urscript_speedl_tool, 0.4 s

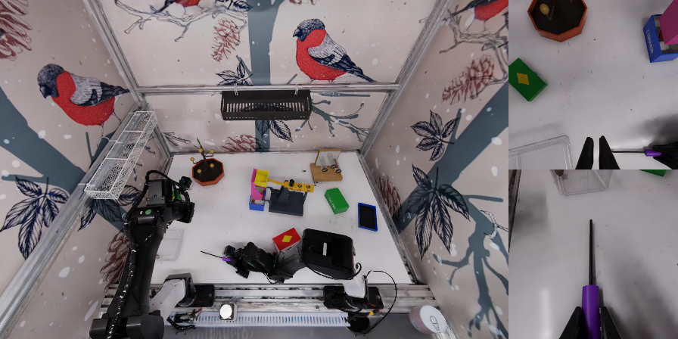R -118 885 249, -81 53 24, 28 0 96, 15. L -256 682 378, 15 82 55, 96 -1 -26, 4. Camera 899, -2 77 64, 100 2 0

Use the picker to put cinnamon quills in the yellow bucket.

speedl(in_tool([0.001, 0.000, 0.000, 0.00, -0.01, -0.02]), a=5) # right
rq_move(255) # right
speedl(in_tool([0.000, 0.000, 0.000, 0.00, 0.00, 0.00]), a=5) # left
rq_move(243) # left
